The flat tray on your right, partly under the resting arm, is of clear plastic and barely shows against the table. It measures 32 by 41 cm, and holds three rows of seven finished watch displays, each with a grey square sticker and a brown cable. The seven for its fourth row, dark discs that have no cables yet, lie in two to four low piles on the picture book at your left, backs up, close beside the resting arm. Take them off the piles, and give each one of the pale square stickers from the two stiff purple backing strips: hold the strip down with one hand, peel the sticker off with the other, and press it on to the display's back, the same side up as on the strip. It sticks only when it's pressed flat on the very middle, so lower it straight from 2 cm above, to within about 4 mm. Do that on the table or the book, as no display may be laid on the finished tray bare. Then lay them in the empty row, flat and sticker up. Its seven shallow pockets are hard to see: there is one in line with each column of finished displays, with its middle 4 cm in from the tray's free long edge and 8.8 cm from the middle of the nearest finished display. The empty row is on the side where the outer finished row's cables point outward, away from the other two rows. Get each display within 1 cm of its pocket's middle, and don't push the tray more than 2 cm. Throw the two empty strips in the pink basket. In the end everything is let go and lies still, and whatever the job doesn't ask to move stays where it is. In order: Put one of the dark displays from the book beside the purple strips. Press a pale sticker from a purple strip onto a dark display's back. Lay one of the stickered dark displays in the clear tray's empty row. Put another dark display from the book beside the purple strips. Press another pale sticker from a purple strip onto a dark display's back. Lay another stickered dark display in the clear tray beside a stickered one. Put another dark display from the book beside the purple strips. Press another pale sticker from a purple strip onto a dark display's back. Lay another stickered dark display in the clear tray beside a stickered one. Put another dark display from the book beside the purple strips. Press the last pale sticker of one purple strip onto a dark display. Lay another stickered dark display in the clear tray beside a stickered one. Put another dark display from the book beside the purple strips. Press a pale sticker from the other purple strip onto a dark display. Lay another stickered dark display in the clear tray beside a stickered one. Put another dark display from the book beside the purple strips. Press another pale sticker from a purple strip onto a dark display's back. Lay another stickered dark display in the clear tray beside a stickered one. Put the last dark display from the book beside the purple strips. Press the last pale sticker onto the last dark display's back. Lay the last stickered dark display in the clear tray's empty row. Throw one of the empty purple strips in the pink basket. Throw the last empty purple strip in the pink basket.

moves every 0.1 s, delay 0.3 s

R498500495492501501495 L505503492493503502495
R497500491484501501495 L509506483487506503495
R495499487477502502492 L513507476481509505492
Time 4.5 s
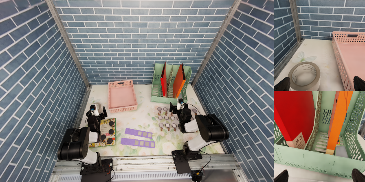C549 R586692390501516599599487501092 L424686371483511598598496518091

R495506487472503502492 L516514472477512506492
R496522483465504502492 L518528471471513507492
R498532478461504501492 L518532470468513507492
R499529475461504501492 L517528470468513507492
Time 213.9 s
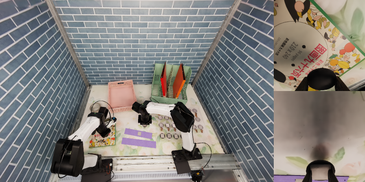C549 R520716347506600498600494496023 L446708327501600499576499436038

R528498496502497503500 L533504513500494500500
R538498492502498502500 L540504515499495500500
R528496495502498503500 L532504510499496500500
R526496496503497503500 L531505510499495500500
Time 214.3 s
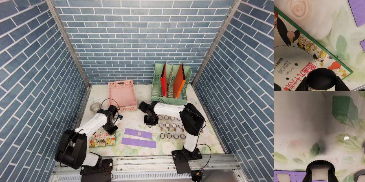C549 R531714345504600499600496495023 L457708332501600500577499437038

R529498496502497503500 L534505511499495500500
R539499492501497502500 L541505513499496500500
R528498495502497502500 L532506508499496500500
R527498494502496502500 L530506508499496501500
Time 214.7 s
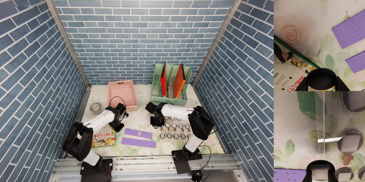C549 R542713343503600499600497495023 L468708336501600501578500437038

R531499492501496501500 L533506509498495501500
R540500490501497501500 L540506512498496501500
R530499493501497501500 L531507506498497501500
R530500491500496500500 L529507505498497501500
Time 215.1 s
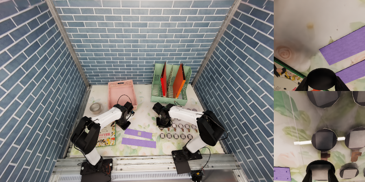C549 R552713341502600500600498495023 L479708341501600501578500437038

R533501489499495500500 L531507506497496502500
R542501486499496500500 L539508510497497502500
R531500488499496500500 L531509505497498502500
R530500488499494500500 L529511503497497502500
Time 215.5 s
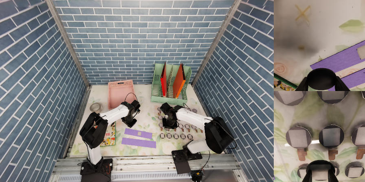C549 R563712339501600501600499495023 L490707345502600502578500438038

R533501487499494500500 L529513503496497503500
R542502484499495500500 L537515508497497503500
R529501486499494500500 L528515503497498502500
R528501487498493500500 L514523497497498503500
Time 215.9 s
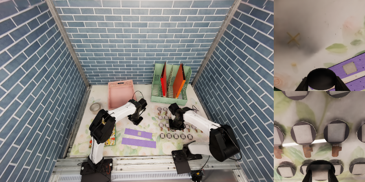C549 R574712337501600502600499494023 L501708350502600502578500438038

R531502486498492500500 L503530493496497503500
R541502485498495500500 L503538495496497503500
R527502487499493500500 L501536495496498503500
R526502487499491500500 L500531494497498503500
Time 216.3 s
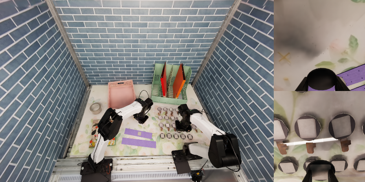C549 R586711334501600502600499493023 L510710353503600503578500438038

R529502487499490500500 L500524494498498502500
R539502485499493500500 L500521494498498502500
R526502489499492500500 L500520494498499502500
R526502490499491501500 L499519493497499502500
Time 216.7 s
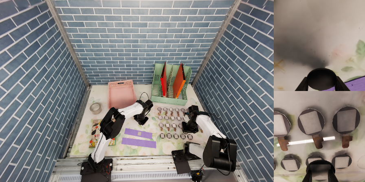C549 R597711332502600502600499492023 L510716353501600501579500439038

R528502492499491501500 L498518492497499503500
R534501492500494500500 L498518491496499503500
R530499498502492499500 L497518491496499503500
R523504503503491498500 L497518491496499503500
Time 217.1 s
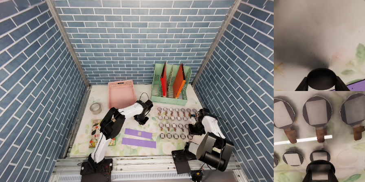C549 R608712327501600500600499493023 L511716354503600502579500439038

R516510504503493498500 L498515492497499503500
R512512504502494499500 L500508495
R509513502502496499500 L502502498
R506514500501497499500
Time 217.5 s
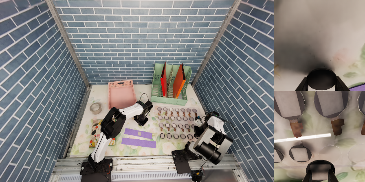C549 R616713324500600499600500495023 L510720353501600500579500439038

R504513500
R504511500
R503511500
R502511500
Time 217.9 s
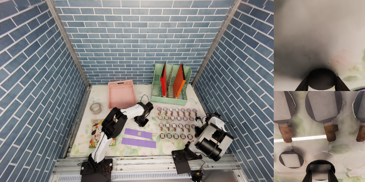C549 R618716325500600500600500497023 L511721352500600500580500440038

R500510499
R500508499
R500506499
R500505499
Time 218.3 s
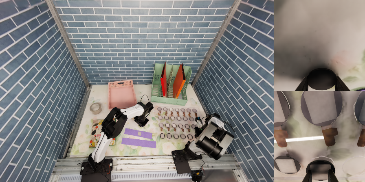C549 R619718325501600500600499498023 L511721352500600500580500440038

R499504498
R499504498
R499504498
R499504498
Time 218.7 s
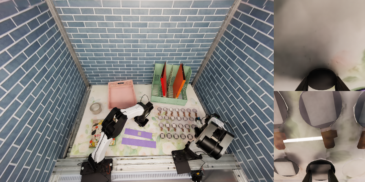C549 R620719325501600501600499498023 L511721352500600500580500440038

R500502499
hold
hold
hold
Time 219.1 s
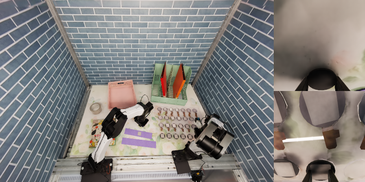C549 R619720325501600500600499499023 L511721352500600500580500440038

hold
R500500500500500501514 L500499500500500499514
R500500500500500501513 L500499500500500499509
R500500500500500500508
hold
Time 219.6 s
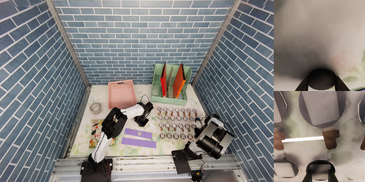C549 R619720325501600500600499499025 L511721352500600500580500440040

hold
hold
hold
hold
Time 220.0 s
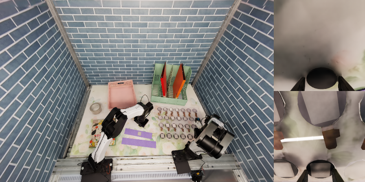C549 R619720325501600500600499499035 L511721352500600499580500440048

L500498501
R498486501 L500491501
R496474501 L500484501
R481473502501501500500 L499480500
R467480502 L498476500
R454490498498503503500 L498475500501500498500
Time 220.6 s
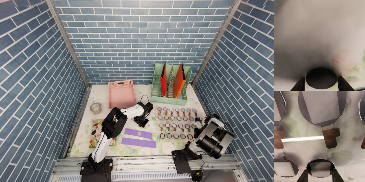C549 R619719325501600500600499499035 L510721351500600499580499440048

R450497495496506505500 L487480494500498494495
R450501493495508505500 L476486489499496490495
R451502493496509504500 L465492484497494488492
R467502493497510503500 L478494493499496490492
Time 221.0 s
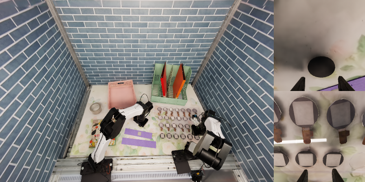C549 R611712328504600505600496504035 L510717350501600499580499440047

R469501494498511502500 L483497494500496488492
R467501496497511502500 L482499492500496486492
R458501497498508502500 L472500484498496485492
R469502496498509501500 L478497492499496487492
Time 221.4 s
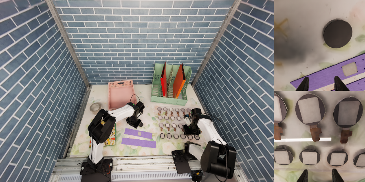C549 R597712328502600503600498503035 L498714345509600496584490446036

R469501496498511501500 L484499496500497486492
R466501498498511501500 L486503494500498486492
R458501499498509501500 L480507488499497486492
R471500503500510501500 L486504494500498489492
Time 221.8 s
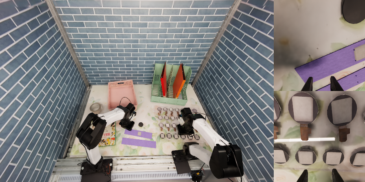C549 R586712328501600503600499503035 L487714339520598494586479453024

R469497508502511501500 L498504501502501492492
R464496511503511501500 L507505506503503494494
R454495511503508501500 L507510504502503496495
R467496511503508502500 L505509502500502497495
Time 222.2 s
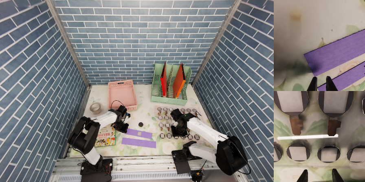C549 R575713325501600498600499500035 L480717335530595493586470459012

R467496511503509502500 L504509501499502498495
R463497510503509502500 L503509501
R453497509503506501500 L502511500
R465497509503506502500 L502510499
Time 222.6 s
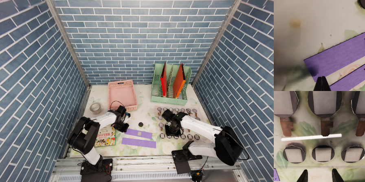C549 R564713326501600499600499497035 L481718336533594495584468457000

R466497510503507502500 L502510498499501500506
R463497509503507501500 L502510498
R454498508502506501500 L501511499
R465498508503505501500 L501509500
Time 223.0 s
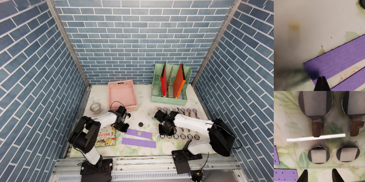C549 R553713327501600499600499495035 L481719336534594495584468456000

R466498508503506501500 L501509500
R463498507502505501500 L499509499
R454498507502504500500 L498510498
R467499507502504500500 L498509498
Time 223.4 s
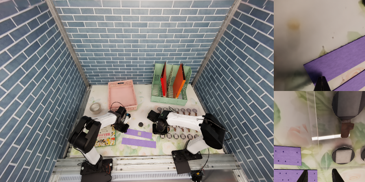C549 R541712328500600500600500492035 L481720336534594496584468456000

R468499506502504500500 L499508498
R466499505502505500500 L500507499
R457499505502504500500 L500507499
R469500504502503499500 L500507499
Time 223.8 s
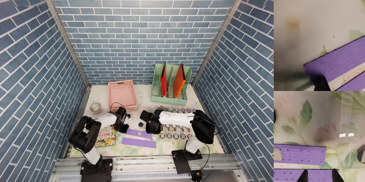C549 R530712329499600500600501490035 L481721336534594496584468456000

R475505504501504498500 L500507499
R480508503501504498500 L500507499
R478511503501503498500 L499506499
R480510502501502498500 L498506499
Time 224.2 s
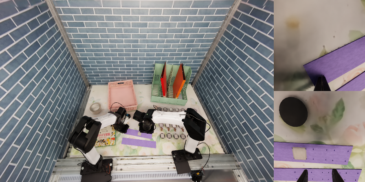C549 R518712330497600501599503489035 L481721336534594496584468456000

R481507504 L498506499
R484505504 L497506499
R488506503 L497506499
R491508502 L497506499
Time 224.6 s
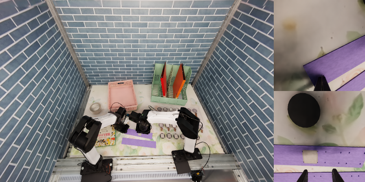C549 R512715330499600500599501487035 L482721336536593495583466455000

R491509503 L497506499
R490510503 L497506499
R489509504503502500500 L496506499
R490508503503502500500 L496506499
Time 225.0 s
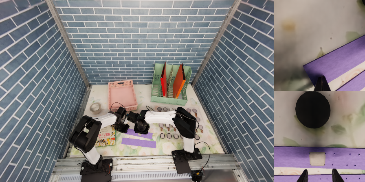C549 R510716331499600500599501486035 L482721336536593495583466455000

R491505504 L496506498
R493503504 L496506498
R494502504 L496506498
R495502504 L496506498
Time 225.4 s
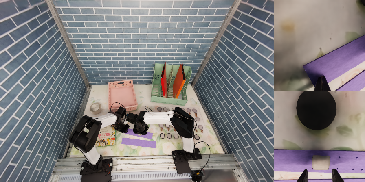C549 R508718330499600500599501486035 L482721336536593495583465455000

R496502504 L496506498
R497502503 L496506498
R499502502 L496506498
L496506498
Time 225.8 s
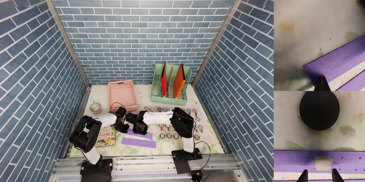C549 R507719331499600501599501485035 L482721336536593495582465455000

L496506498
L496506498
L496506498
L496506499
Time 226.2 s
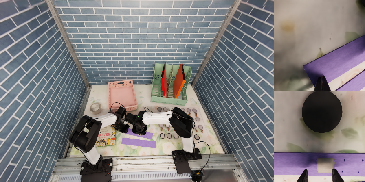C549 R507719331499600502599501484035 L482721336537593495582465455000

L496506499
R502500500 L495506499
R505500500 L496506498
R505500500 L496506498499500503500
R505500500 L496506498499500503500
R505500499 L495506499499500503500
R505500499 L495506499499500503500
R506500499 L496506498499500503500
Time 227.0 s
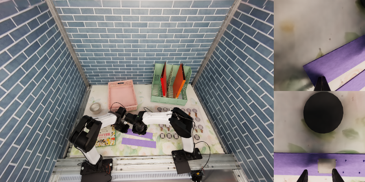C549 R506719332499600503599501484035 L482721336537593495582465455000

R506500499 L496506498499500503500
R505500499 L495506498499500503500
R504498500 L495506498499500503500
R501497500 L495506498499500503500
R501497500 L495506498499500503500
R500496500 L495506498499500503500
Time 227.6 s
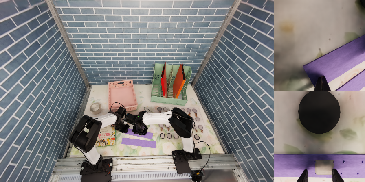C549 R507720331500600502599500484035 L483721336537593495582465455000

R500497500 L495506498499500503500
L495506498499500503500
L495506498499500503500
L495506498499500503500
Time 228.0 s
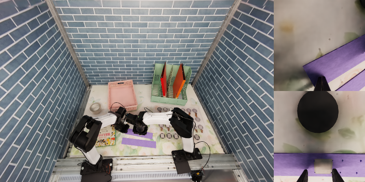C549 R508719331500600502599501485035 L483721336537593495582465455000

L495506498499500503500
R501504500499500499500 L495506498499500503500
R502507499498500498500 L495506498499500503500
R502508499 L495506498499500503500
R503510499498500497500 L495506498499500503500
R503511499498500497500 L495506498499500503500
R504512498498500496500 L495506498499500504500
R504514498497500496500 L495506498499500504500
R505515498497500496500 L495506498499499504500
R504514498497500496500 L495506499499499504500
R504513498498501496500 L494506499499499504500
R503512499498501497500 L494506499499499504500
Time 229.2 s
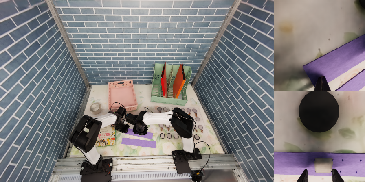C549 R508720331500600502599501486035 L483721336538593494582464455000

R503511499498501497500 L494506499499499504500
R503511499498501497495 L495506498499499504500
R502509499498501497495 L495506498499499504500
R501505500499501499492 L495506499499499504500
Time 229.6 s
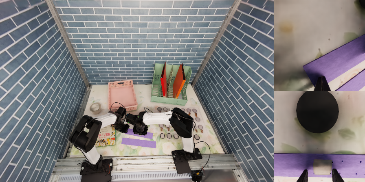C549 R508720331501600502599500486035 L483721336538593494582464455000

R501504500499501499492 L494506499499499504500
R502504499499501498492 L494506499499499504500
R502504499499500498492 L494506499499499504500
R502504499499500498492 L495506499499499504500
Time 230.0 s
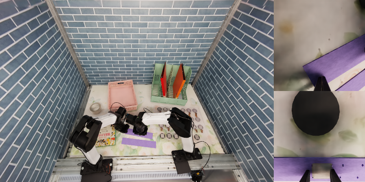C549 R508722331502600501599498486028 L483721336538593494582464455000

R502504499499499499492 L495506499499499504500
R502504499500499499495 L495506499499499504500
R502504499500499499495 L494506499499499504500
R502504499500499499506 L494506499499499504500
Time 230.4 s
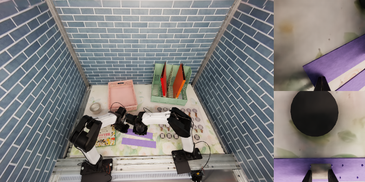C549 R508722331502600501599498485023 L483721336538593494582464455000

R502504499 L494506499499499504500
R502503499500500502500 L495506499499499504500
R502503499501500505500 L495506498499499504500
R502503498501500507500 L495506499499499504500
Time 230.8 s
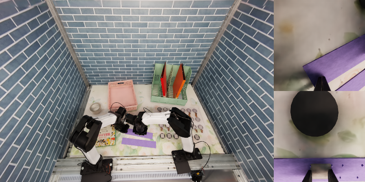C549 R508722331502600501599498485023 L483721336538593494582464455000

R502502499502500509500 L494506499499499504500
R502502499501500509500 L494506499499499504500
R502502498501500510500 L494506499499499504500
R502500498501499507500 L495506499499499504500
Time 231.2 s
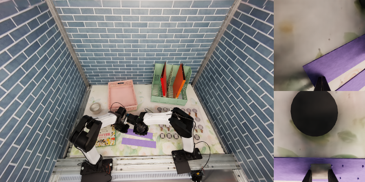C549 R508722331498600502599503484023 L483721336538593494582464455000

R502498498501499504500 L495506499499499504500
R501493499500499499500 L494506499499499504500
R501487499499499496500 L494506499499499504500
R501480498498499491500 L494506499499499504500
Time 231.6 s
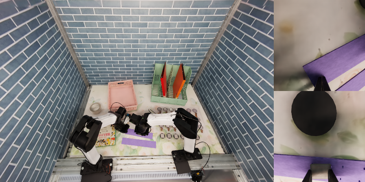C549 R508721331489599503598511483023 L483721336538593494582464455000

R500472499498499487500 L495506498499499504500
R500474499499499490500 L495506498499499504500
R504481498501499493500 L495506498499499504500
R508489495501499495500 L494506499499499504500
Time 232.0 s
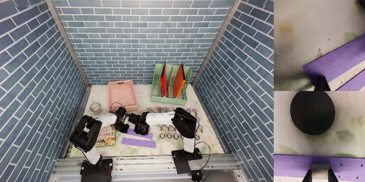C549 R508720331495600501598505483023 L483721336537593494582464455000

R505491496502499497500 L494506499499499504500
R501490498 L494506499499499504500
R498490499 L494506499499499504500
R497490500 L494506498499499504500
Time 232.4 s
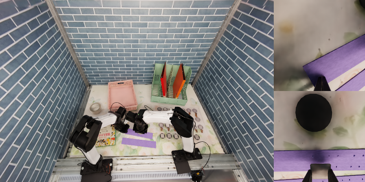C549 R509717331502600499599498483023 L483721336537593494582464455000

R496490502502500502500 L495506498499499504500
R496491503502500503500 L495506498499499504500
R497492502501500503500 L494506499499499504500
R498494501 L494506499499499504500
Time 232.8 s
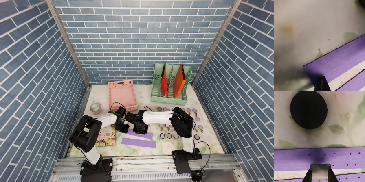C549 R510717330505600499599495484023 L483721336537593494582464455000

R498496501 L494506499499499504500
L495506498499499504500
L495506499499499504500
L494506499499499504500
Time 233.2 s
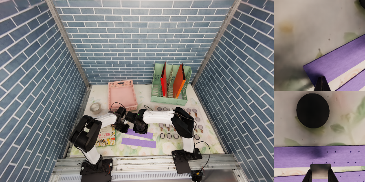C549 R509715331503600501599497484023 L483721336537593494582464455000

R501497511500498500500 L496499500499499504500
R502495521500496500500 L497492500499499504500
R503492534500493500500 L498486500499499504500
R506494542499491499500 L498481502500499503500
R509500536498490497500 L499479502
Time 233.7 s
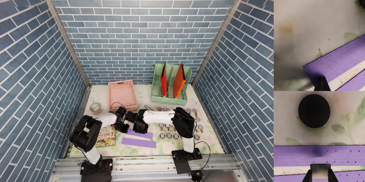C549 R509714332502600501599498485023 L483721336537593494582464455000

R509508519497491495500 L501481503
R508512504496493495500 L502483504
R506512497497495495500 L502484505503499499500
R503511497497497496500 L503485505504499499500
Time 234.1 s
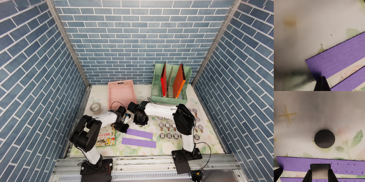C549 R508708345498600504599503488023 L481719335534594492583466456000

R502511498497498497500 L503485506504499499500
R502511498498498497500 L503487506504499499500
R502509499498499498500 L502492504
R501506499 L501498501
